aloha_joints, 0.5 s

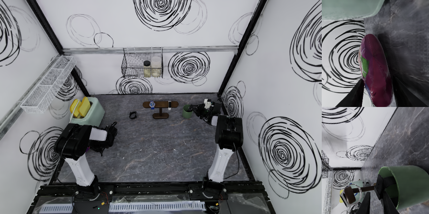R joints -14 116 64 23 -52 56, 507 -288 111, 71 64 -31, -12 -33 -94, 20. L joints -9 108 42 -28 -65 -3, 268 420 29, 11 90 -42, -7 -42 -91, 45. Camera -137 -53 882, 65 -1 -76, -2 -100 0
[-0.158, 1.884, 0.734, -0.484, -1.137, -0.057, 0.48, -0.242, 2.032, 1.113, 0.395, -0.906, 0.986, 0.22]

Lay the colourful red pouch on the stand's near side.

[-0.159, 1.885, 0.734, -0.482, -1.146, -0.061, 0.47, -0.308, 1.760, 1.017, 0.164, -0.986, 0.913, 0.72]
